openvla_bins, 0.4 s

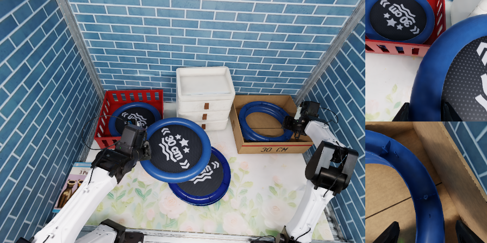R 567 24 1004, 23 6 97, 91 33 -23, 64. L -159 103 754, 5 -5 100, 99 -15 -5, 36. Camera 885, 3 -62 -79

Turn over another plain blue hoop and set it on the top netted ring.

128 134 132 127 127 128 186 55 96 129 137 110 100 0
